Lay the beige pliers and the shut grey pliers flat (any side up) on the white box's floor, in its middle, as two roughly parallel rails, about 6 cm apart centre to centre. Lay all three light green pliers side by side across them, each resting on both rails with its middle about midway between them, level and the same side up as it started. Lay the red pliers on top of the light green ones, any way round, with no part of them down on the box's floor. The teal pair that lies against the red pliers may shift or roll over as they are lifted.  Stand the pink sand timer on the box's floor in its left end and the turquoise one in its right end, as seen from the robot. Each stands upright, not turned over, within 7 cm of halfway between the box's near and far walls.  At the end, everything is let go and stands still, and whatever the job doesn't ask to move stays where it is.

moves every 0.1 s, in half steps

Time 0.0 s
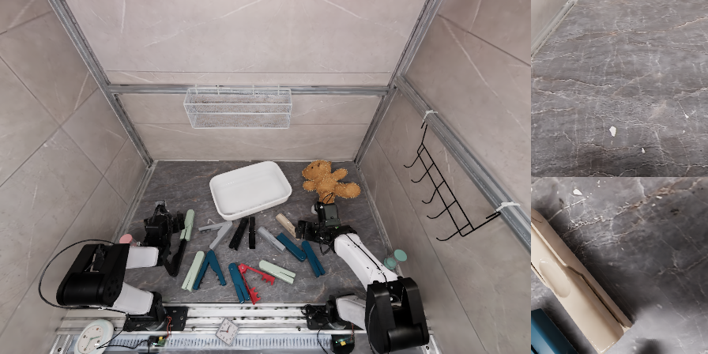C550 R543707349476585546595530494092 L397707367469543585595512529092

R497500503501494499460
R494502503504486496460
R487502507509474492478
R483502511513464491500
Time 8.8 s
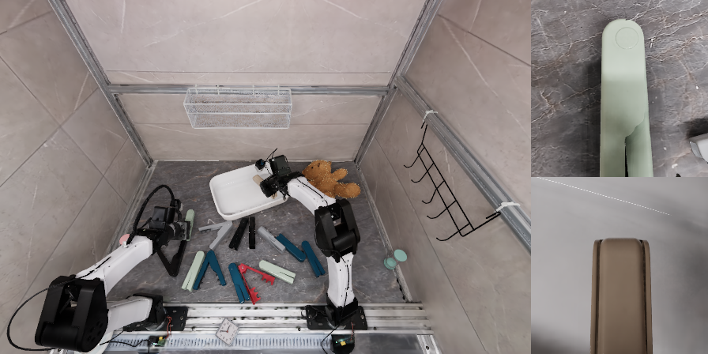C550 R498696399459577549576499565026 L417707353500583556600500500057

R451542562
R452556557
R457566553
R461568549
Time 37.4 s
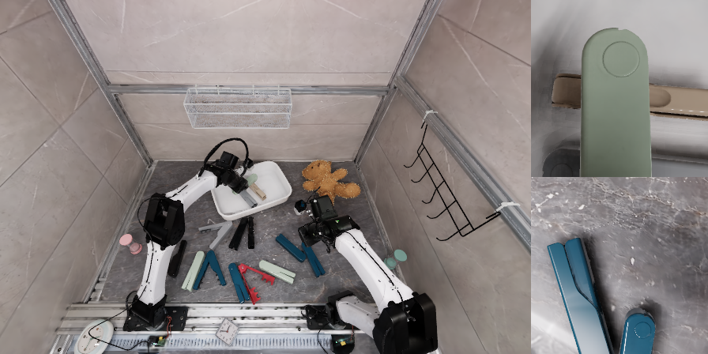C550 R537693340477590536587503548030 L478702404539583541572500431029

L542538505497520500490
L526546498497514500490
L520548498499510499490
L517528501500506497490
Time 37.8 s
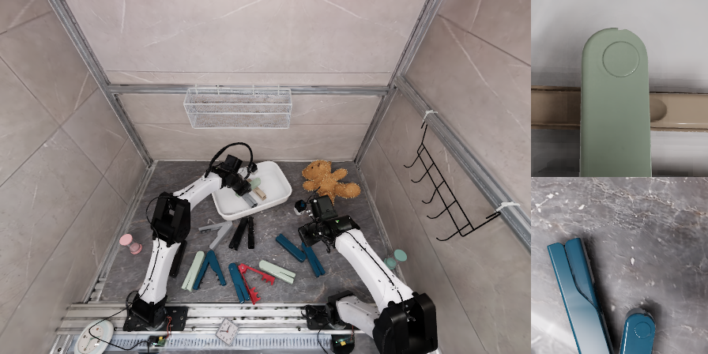C550 R537693340477590536587503548030 L482709404541584537567500426029

L513516499500506497490
L513508499
L513506496
L512508495
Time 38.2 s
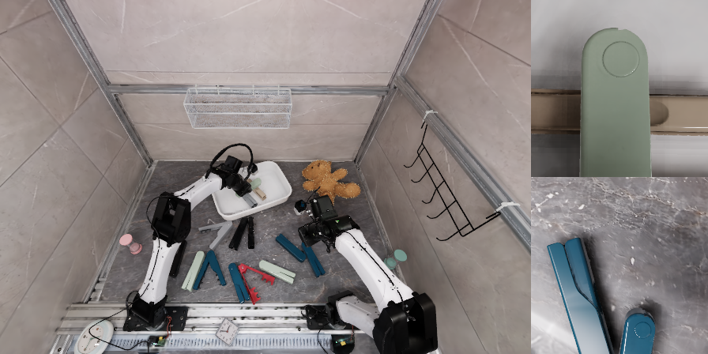C550 R537693340477590536587503548030 L482710405541583537567500426029

L510508496
L510508496
L507506496
L504504496
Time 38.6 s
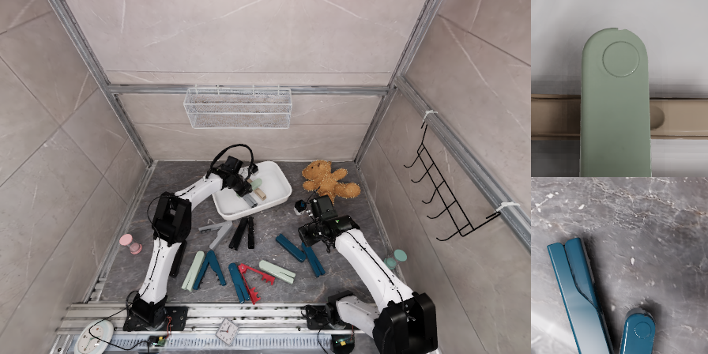C550 R537693340477590536587503548030 L483710405543583537566499425029

L503502494
L502502496499500501514
L500502497499500501513
L499502499499500501510
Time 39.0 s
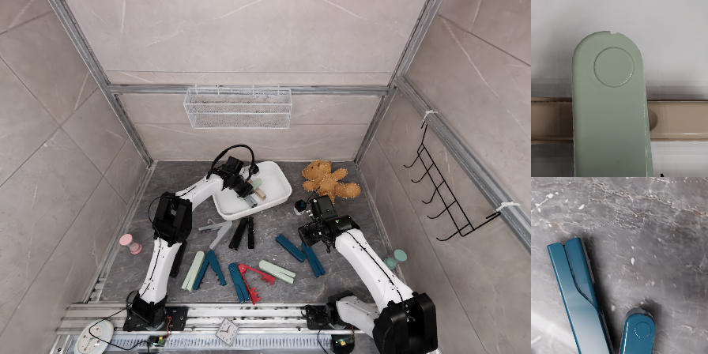C550 R537693340477590536587503548030 L484711404543583536565499424041

L496500498
L496474501
L494450503
L487424495
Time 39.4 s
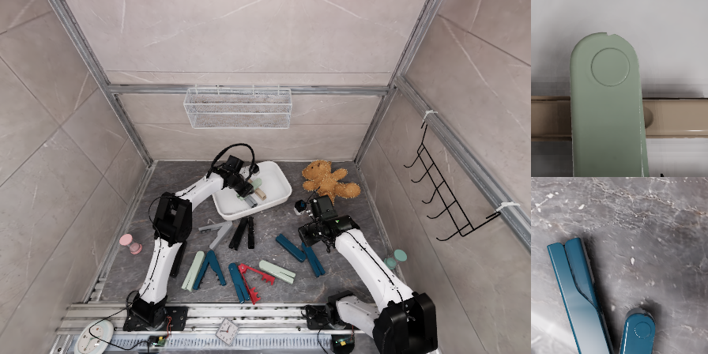C550 R537693340477590536587503548030 L484709404543583535565499424041

L479408486
L464418457500492500500
L455408439504488499500
L455408439509486498500
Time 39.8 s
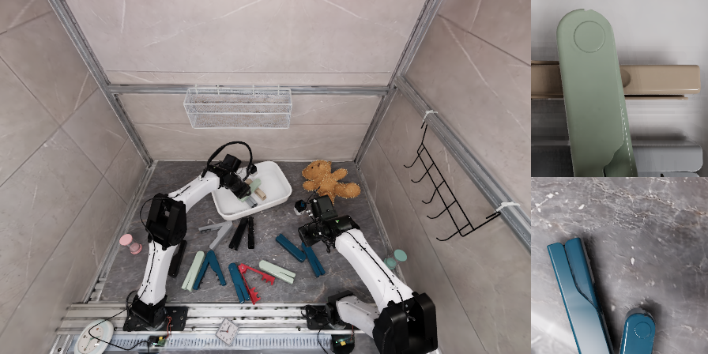C550 R537693340477590536587503548030 L481705398541586531565497424041

L454420444511480498500
L456442449511476498500
L456462443510476499500
L457466439510476499500
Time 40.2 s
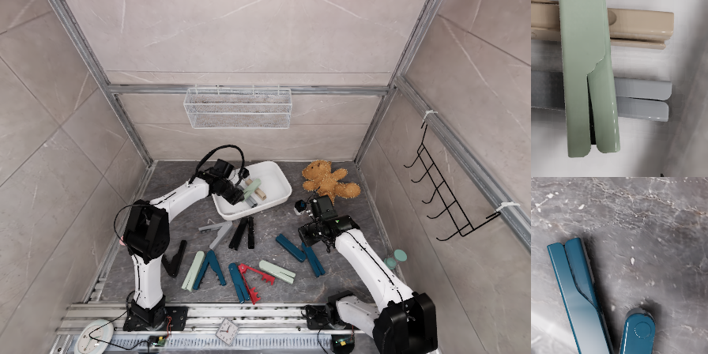C550 R537693340477590536587503548030 L473699384537586534571497430041

L459462440514476498500
L458460446516476496500
L458462446516474496500
L456468446516474496500
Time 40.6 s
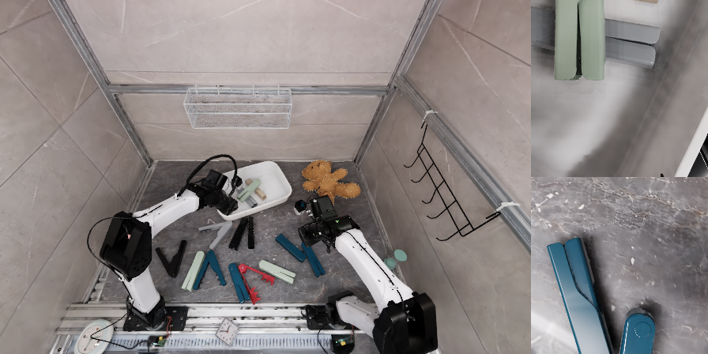C550 R537693340477590536587503548030 L468698374534586537576498435041

L457474444516474496500
L454478441516474496500
L456478443516474496500
L456478446514474495500
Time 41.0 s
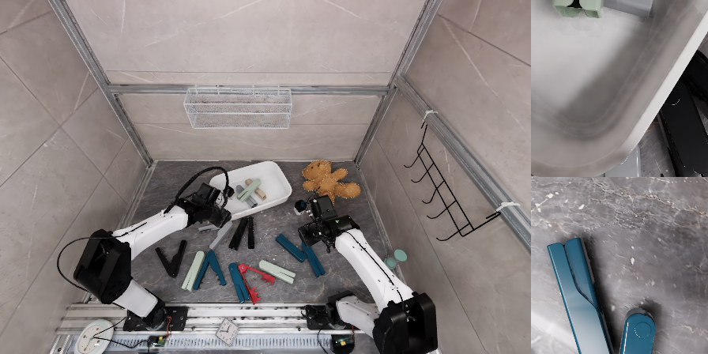C550 R537693340477590536587503548030 L462698362531586542581499442041

L454478444513474496500
L453482440513472496500
L453486440513474496500
L452490438513474496500
